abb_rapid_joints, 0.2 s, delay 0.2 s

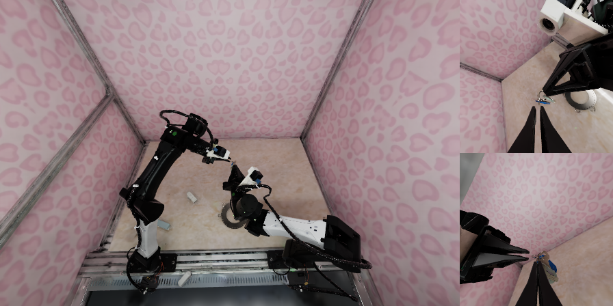R joints 63 73 39 49 57 29, 282 -67 322, 99 9 14, 16 -74 -65, 1. L joints -31 116 137 -78 50 82, 317 -37 340, -9 -83 -55, -80 39 -45, 8. Camera -101 -45 888, 63 0 -77, -2 -100 -1
T_ROB_R: MoveAbsJ [62.8,72.9,38.9,49.0,57.0,28.6], vmax, fine, tool0;
T_ROB_R: g_MoveTo 1.4;
T_ROB_L: MoveAbsJ [-31.0,116.4,137.3,-77.6,50.0,82.3], vmax, fine, tool0;
T_ROB_L: g_MoveTo 7.9;

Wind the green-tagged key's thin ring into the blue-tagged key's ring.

T_ROB_R: g_MoveTo 0.0;
T_ROB_L: MoveAbsJ [-31.9,117.3,137.0,-76.8,49.8,81.6], vmax, fine, tool0;
T_ROB_L: g_MoveTo 7.4;
